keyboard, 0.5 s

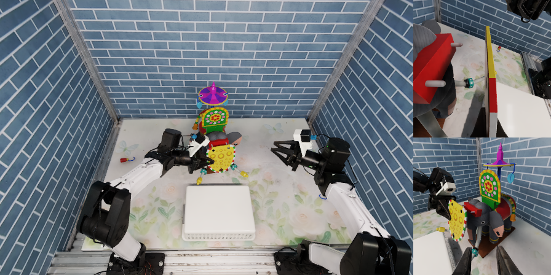R 262 589 448, -87 7 49, 49 3 87, 28. L 26 680 444, 94 33 9, 20 -30 -93, 4. Camera 882, 1 77 64, 100 -1 0

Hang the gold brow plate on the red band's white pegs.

L> a3 f6 w18 k1 q1 x4
